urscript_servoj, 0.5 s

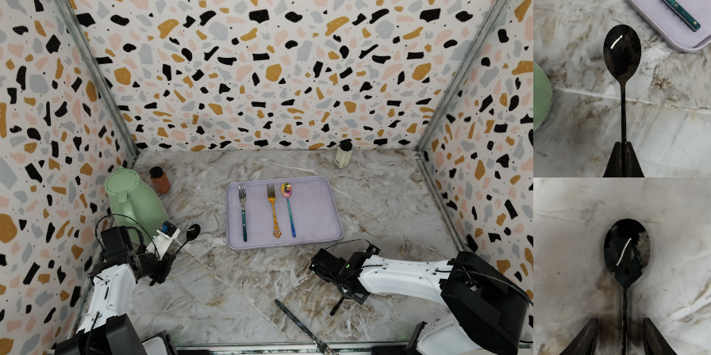R joints 50 89 39 -41 29 92, 203 -193 14, 36 -33 -87, -67 -74 -1, 39. L joints 25 68 33 -31 31 49, 258 327 74, 53 -33 -78, -52 -85 1, 5. Camera -111 68 875, 64 -2 -77, -2 -100 0
servoj([0.8647, 1.5601, 0.6881, -0.7206, 0.5093, 1.6141]) # right
rq_move(150) # right
servoj([0.4380, 1.1871, 0.5768, -0.5456, 0.5498, 0.8566]) # left
rq_move(242) # left

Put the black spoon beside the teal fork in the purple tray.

servoj([0.8621, 1.5602, 0.6737, -0.7157, 0.5111, 1.6131]) # right
rq_move(255) # right
servoj([0.3907, 1.1770, 0.5608, -0.4708, 0.4927, 0.7232]) # left
rq_move(255) # left
